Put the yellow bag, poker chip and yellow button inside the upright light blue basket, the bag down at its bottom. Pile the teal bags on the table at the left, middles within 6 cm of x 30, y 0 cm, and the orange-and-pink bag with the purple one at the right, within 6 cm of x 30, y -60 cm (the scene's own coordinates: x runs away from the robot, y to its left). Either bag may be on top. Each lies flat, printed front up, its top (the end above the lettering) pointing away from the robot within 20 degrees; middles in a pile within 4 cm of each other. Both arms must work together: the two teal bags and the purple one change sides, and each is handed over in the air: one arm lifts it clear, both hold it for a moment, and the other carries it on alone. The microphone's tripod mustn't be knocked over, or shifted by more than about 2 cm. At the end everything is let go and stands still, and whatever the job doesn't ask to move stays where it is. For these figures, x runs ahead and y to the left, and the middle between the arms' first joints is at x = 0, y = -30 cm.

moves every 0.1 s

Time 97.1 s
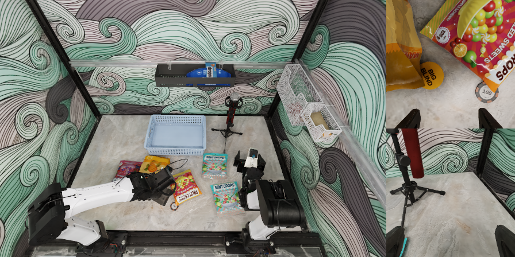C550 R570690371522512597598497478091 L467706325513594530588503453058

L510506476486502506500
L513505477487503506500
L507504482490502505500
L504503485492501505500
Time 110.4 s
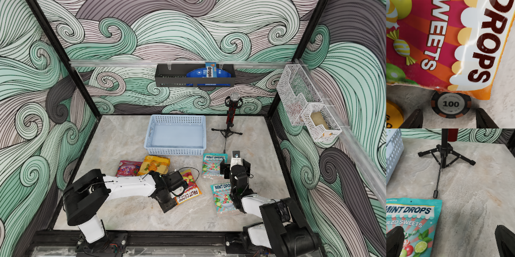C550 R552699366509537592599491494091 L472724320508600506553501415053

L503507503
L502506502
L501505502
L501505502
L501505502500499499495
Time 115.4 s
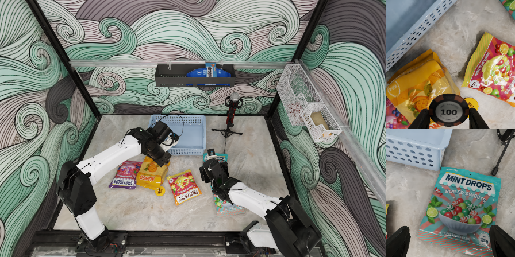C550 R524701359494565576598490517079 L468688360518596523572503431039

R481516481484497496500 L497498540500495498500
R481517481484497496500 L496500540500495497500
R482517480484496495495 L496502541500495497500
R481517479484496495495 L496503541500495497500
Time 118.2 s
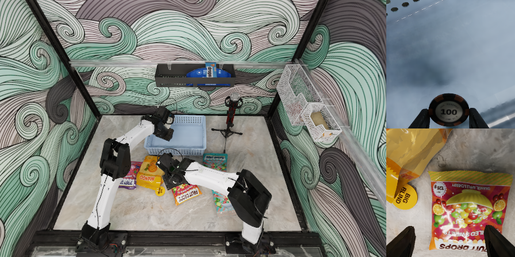C550 R481703342484593532590501544070 L466714412517591539591501458039

R502512488493499494500 L495527505498496500500
R504513488494499494500 L495523505499496500500
R506513489494499494500 L495522505499496500500
R507513489495499494500 L495521504499497500500
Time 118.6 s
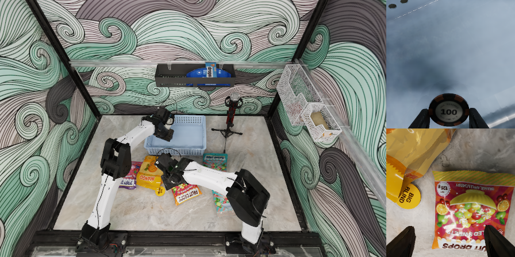C550 R480703342484594531590501544070 L466715413517591539591501459039

R507512489495499494500 L495521504499497500500
R507513490495500494500 L495521503498497500500
R506511491496500495500 L495521503498497500500
R505507494497500497500 L494519502498498501500
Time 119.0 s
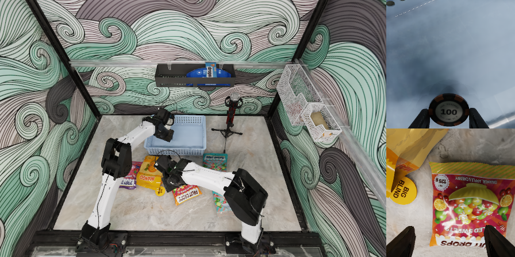C550 R481706340488595527590499545070 L465718413516591538592501460039

R503502497 L495512501
R502501499 L498503501
L501497502
L502497501
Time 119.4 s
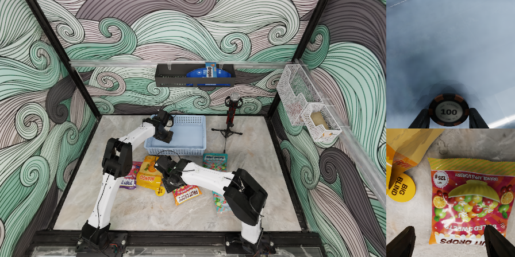C550 R482706339488596526589499545070 L464721414515591538592501461039

L501497500
L501497500
L501497500
L501498499
L501498499
L501498500
L501498500
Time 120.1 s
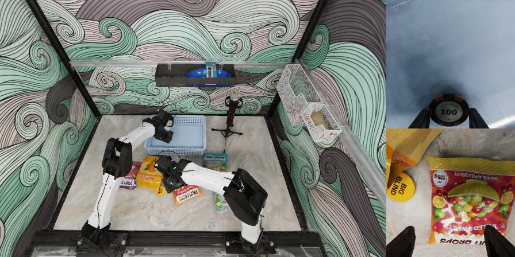C550 R482707339489596526589499545070 L464721414515591538592501461039

L501498500
L501498499
R499498501 L501498500
R494500500 L501502500
R490501499 L501506500
R485502499500499500500 L501506500500500500514
R480503498 L501507500500500500513
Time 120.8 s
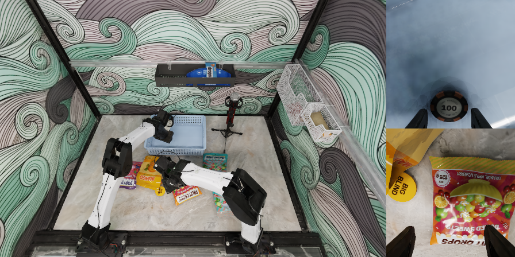C550 R481707339488596526589499545070 L464721414515591538592501461047

R477503498 L500502498500500500508
R478504497499499499500 L500498497
R479504497 L500488495500494495500
R480504497499499499500 L501476494502487490500
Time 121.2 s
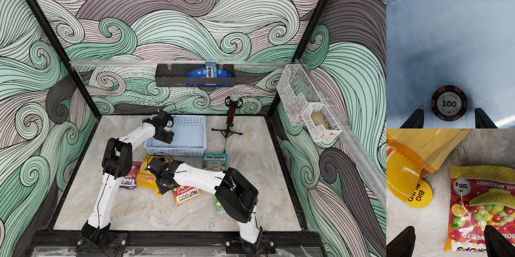C550 R474708338487596525589500546070 L463722413515592537593500463051

R482505496499498498500 L499464489503482486500
R482505496 L499449490506479483500
R482505496 L497441490508478481500
R482505496500498498500 L494442489509478481500
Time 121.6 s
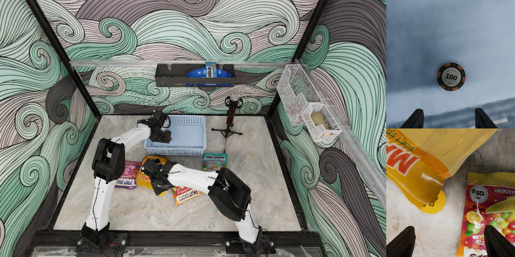C550 R468710337487596525588500548070 L461712407517589542598490482051

R483505495 L490450484507478481505
R483505496 L486457482506478481505
R483506497500499498500 L483461481506478480509
R483506497500499498500 L482462480506478480506
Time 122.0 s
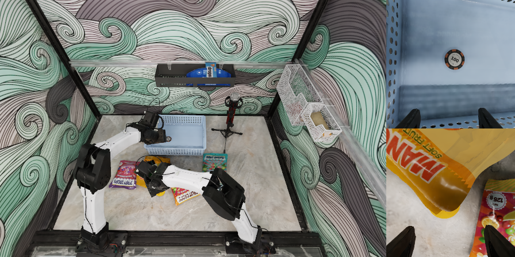C550 R463711336486596524587500549070 L457701399520585549597476502060

R489505498 L482463479506478479509
R494503498 L483464479507478479506
R498502499 L482468477506478479509
R498502500 L481471476506479478506
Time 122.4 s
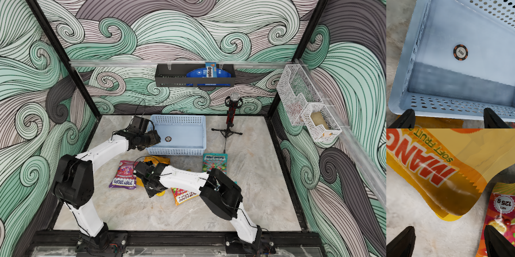C550 R461711336486596524587500550070 L450694390522580556589460522070

R498502500 L480476476506479478509
R498502500 L480479475506479478507
R499502499 L481483476506479478509
L482485477506479477506
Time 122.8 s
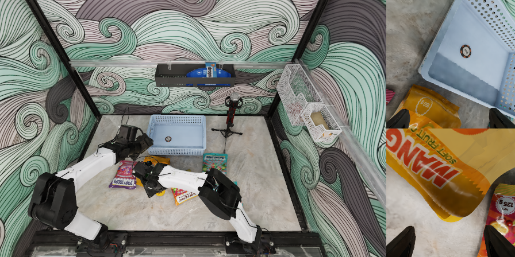C550 R461712336487596524587499550070 L443690380523574563574445538081

L482488477506480477505
L482490477506480477500
L483493477506480477500
L483496478506480477500
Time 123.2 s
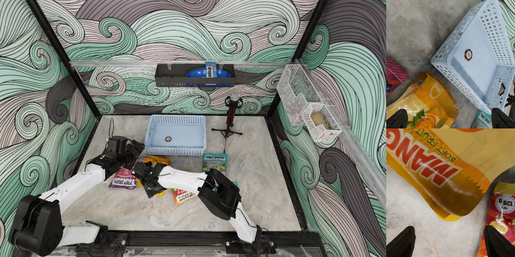C550 R461712336488596524587498550070 L436690370522568570553431550084

L484499479505481478500
L486500482505483480500
L489499486505486483500
L491499489504490486500
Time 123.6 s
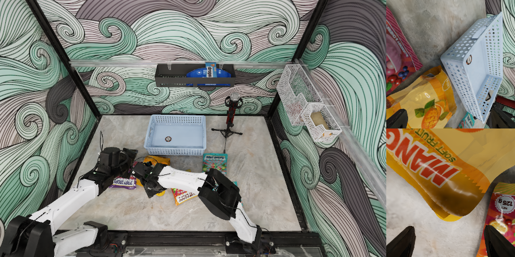C550 R461712336488596524587498550070 L431692363521563574532424556084

L492499492504492490500
L494499494504494492500
L496499494503496494500
L496499495503496494500
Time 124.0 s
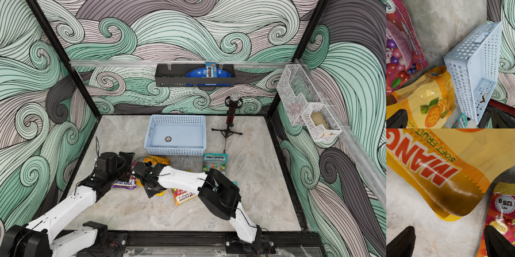C550 R461712336488596524587498550070 L429693360520561576523421557084

L495499495503496495500
L495501495503497495500
L495501495503497496500
L497499498503498497500
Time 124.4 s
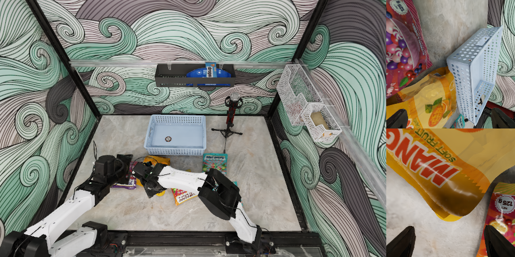C550 R461712336488596524587498550070 L428694358520561577519421558084

L499497500503499497500
L500496501503499498500
L500496501
L500497501
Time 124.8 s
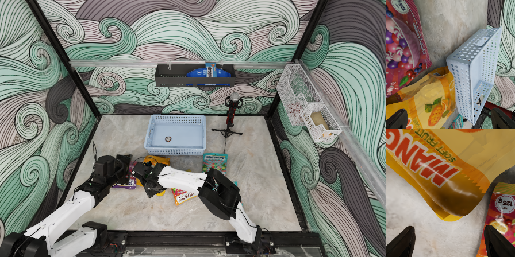C550 R461712336488596524587498550070 L428694358520560578517420557084

L500497501
L500498501
hold
hold
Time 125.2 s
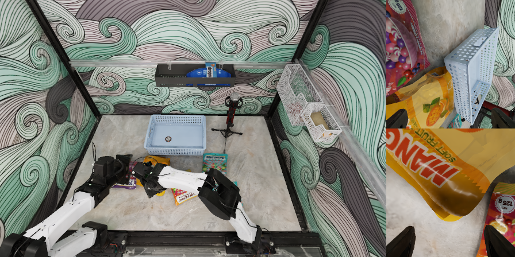C550 R461712336488596524587498550070 L428693358520558579517419556084

hold
hold
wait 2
R500504500
R500508500
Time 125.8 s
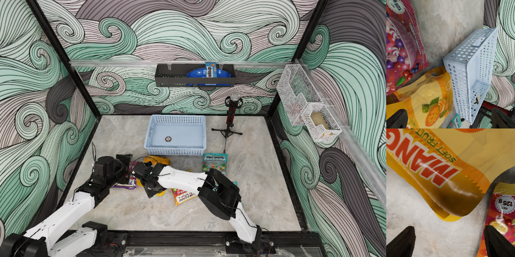C550 R461712336488596524587499550070 L428693358520558579516419556084

R500519500
R501530499499499499500
R503536498
R503535498
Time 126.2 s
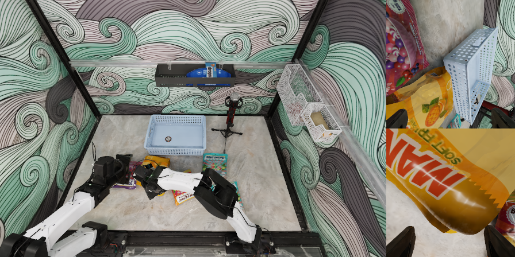C550 R460719336488596524587498550070 L428693358520558579516419556084

R502527499
R500520500
R500516500
R502515499
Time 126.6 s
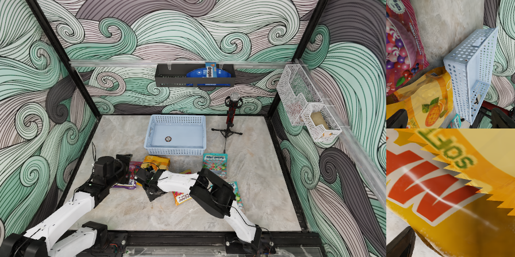C550 R460724336488596524587499550070 L428693358520558579516419556084

R503513498
R504512497
R506511497
R507511496
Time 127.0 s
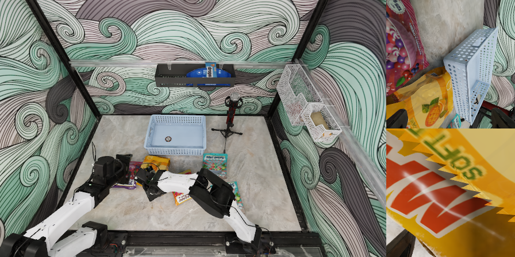C550 R459725337486596525587500550070 L428693358520558579516419556084

R508511496498500498495
R508511496498500498495
R508511496498500498494
R508511495498500498494
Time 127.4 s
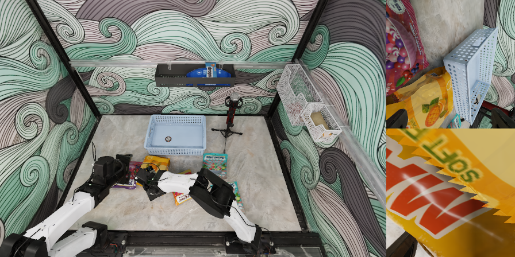C550 R459725337485595526587500549063 L428693358520558579516419556084

R508510495497500497494
R508510494497500497494
R508511494497499497494
R508511494496499496494
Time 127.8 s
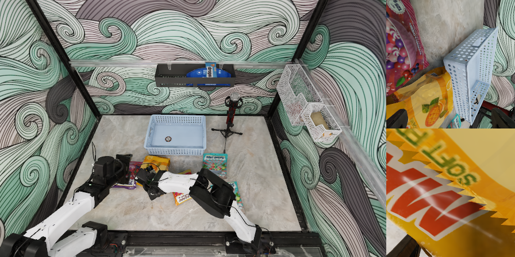C550 R459725338485595527587500549055 L428693358520558579516419556084

R509510494496499496494
R509510493496499496494
R508510493496499496494
R508510493496499496494
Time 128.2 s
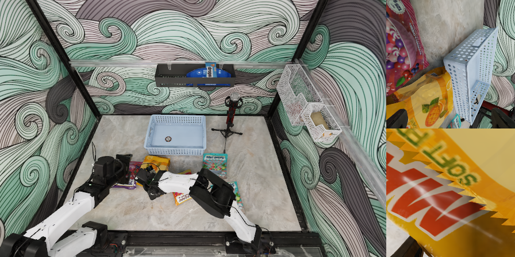C550 R459725338485595527587500549049 L428693358520558579516419556084

R508510493496500496494
R508510493496500497495
R508510494496500497507
R514506485496500497500
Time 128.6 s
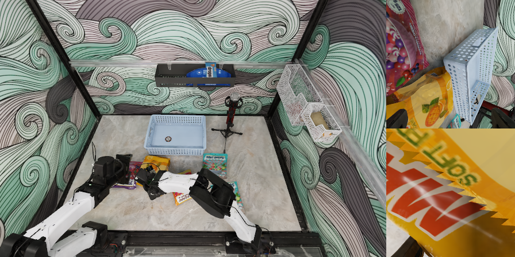C550 R459725338485595528587500549049 L428693358520558579516419556084

R520503477496499496500
R520502477496499496500
R521498474496500495500
R520492474496500496500
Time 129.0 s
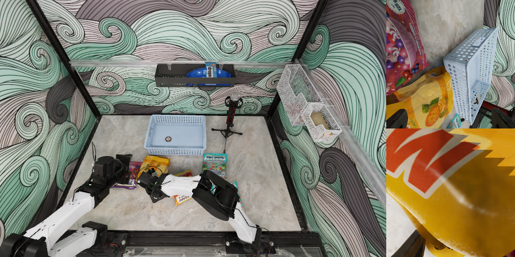C550 R462725334484595528587500550049 L428693358520558579516419556085

R518484477496500496500
R513475483496500497500
R507476491498500498500
R502476496
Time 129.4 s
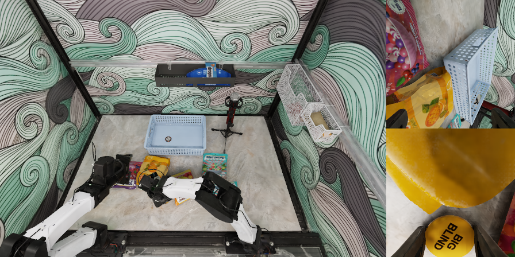C550 R467725329490597523586498550049 L428693358520558579516419556085

R497476499
R495476500502500503500
R494476500502500504500
R494476500502500504500
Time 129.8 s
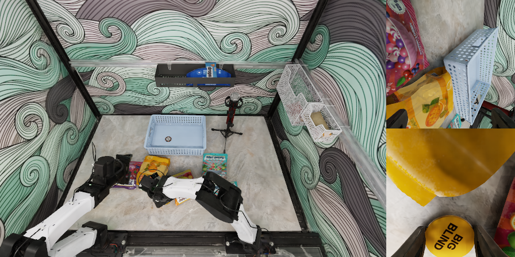C550 R468724328492597522586496550049 L428693358520558579516419556085

R492477502502500505500
R490481504503500505500
R492489503502501504500
R497497502
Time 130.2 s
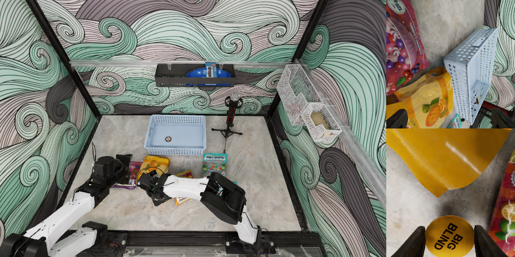C550 R466718328488596523586499550049 L428693358520558579516419556085

R500502501
R500502501
R500502501
R500502501
R500502501
R500502501
R500502501
R500502501
R500502501
R501502501
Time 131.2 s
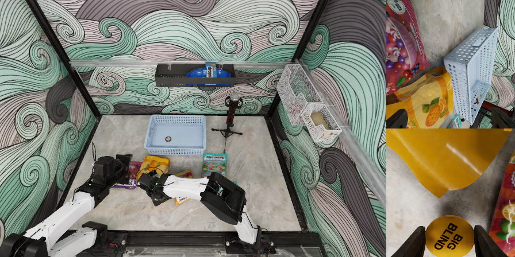C550 R466718328487596523587499550049 L428693358520558579516419556085

R501502501
R501502500
R501502500
R505489501502499499500 L503501495
R508475502503498499500 L506502490499499500500
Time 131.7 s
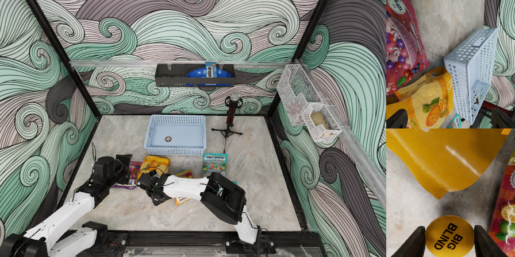C550 R466718329488596524587499550049 L428694358520558579516419556085

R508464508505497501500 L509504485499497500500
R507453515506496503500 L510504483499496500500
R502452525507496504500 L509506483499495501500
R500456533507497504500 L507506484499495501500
